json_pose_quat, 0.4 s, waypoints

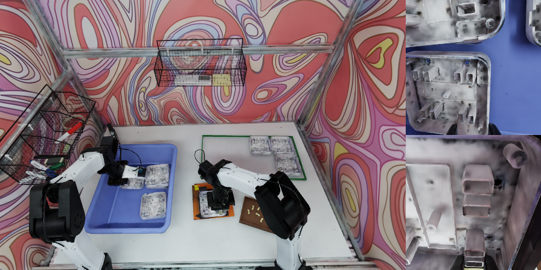R 231 -97 37, -16 -2 -99, 8 -100 1, 16. L 357 299 78, 17 -12 -98, -99 2 -17, 26. Camera -100 -44 873, 66 1 -75, -1 -100 -3
{"right": {"position": [0.231, -0.097, 0.037], "rotation": [0.006, 0.996, 0.037, -0.082], "gripper": 0.016}, "left": {"position": [0.357, 0.299, 0.078], "rotation": [0.018, -0.693, 0.713, -0.102], "gripper": 0.026}}

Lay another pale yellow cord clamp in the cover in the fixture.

{"right": {"gripper": 0.013}, "left": {"position": [0.356, 0.299, 0.078], "rotation": [0.016, -0.694, 0.713, -0.101]}}
